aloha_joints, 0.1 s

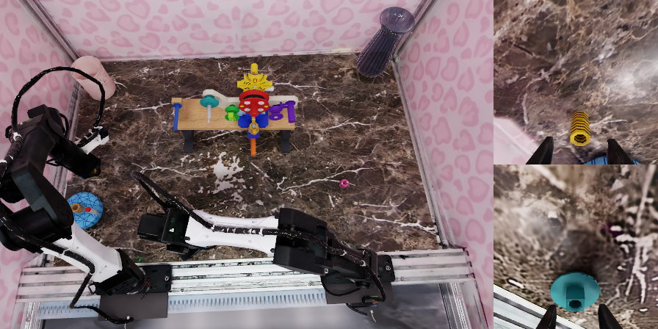R joints 78 131 107 -66 2 39, 93 129 37, 0 0 -100, 63 -78 0, 37. L joints 26 110 77 -57 0 58, 317 452 46, 0 0 -100, -53 -85 0, 45. Camera 5 -2 879, 34 -1 -94, -4 -100 0
[0.447, 1.920, 1.349, -0.989, -0.007, 1.010, 0.49, 1.360, 2.282, 1.870, -1.147, 0.032, 0.678, 0.40]

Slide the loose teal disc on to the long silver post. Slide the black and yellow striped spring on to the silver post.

[0.452, 1.934, 1.310, -0.936, -0.007, 1.005, 0.49, 1.360, 2.295, 1.835, -1.098, 0.032, 0.682, 0.39]
